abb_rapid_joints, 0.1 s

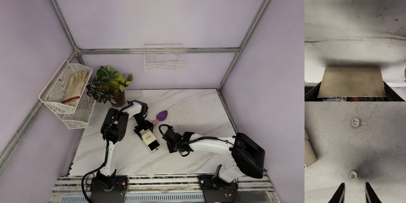R joints 55 90 48 -33 14 38, 202 -73 47, 34 7 -94, 27 -96 2, 30. L joints -24 126 90 -72 26 -55, 284 99 30, -43 -29 -86, 58 -82 -1, 78. Camera -117 63 888, 63 -1 -77, -2 -100 0
T_ROB_R: MoveAbsJ [55.2,89.6,48.4,-33.1,14.4,38.0], vmax, fine, tool0;
T_ROB_R: g_MoveTo 29.5;
T_ROB_L: MoveAbsJ [-24.2,125.9,90.4,-72.0,25.7,-55.1], vmax, fine, tool0;
T_ROB_L: g_MoveTo 77.8;

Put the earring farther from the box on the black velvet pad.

T_ROB_R: MoveAbsJ [52.6,87.2,44.8,-27.8,9.2,21.5], vmax, fine, tool0;
T_ROB_R: g_MoveTo 29.6;
T_ROB_L: g_MoveTo 72.5;
